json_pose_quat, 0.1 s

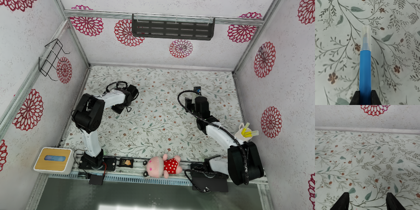R 362 -193 173, 87 19 -45, 18 -98 -7, 49. L 347 267 61, 27 54 -80, 92 -38 6, 14. Camera -193 -28 983, 53 3 -85, 6 -100 1
{"right": {"position": [0.362, -0.193, 0.173], "rotation": [0.079, -0.849, -0.058, -0.520], "gripper": 0.049}, "left": {"position": [0.347, 0.267, 0.061], "rotation": [0.152, -0.782, -0.537, -0.277], "gripper": 0.014}}

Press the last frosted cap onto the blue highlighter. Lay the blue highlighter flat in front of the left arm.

{"right": {"position": [0.365, -0.198, 0.176], "rotation": [0.048, -0.846, -0.077, -0.525], "gripper": 0.050}, "left": {"position": [0.322, 0.303, 0.034], "rotation": [0.228, -0.705, -0.624, -0.247], "gripper": 0.000}}
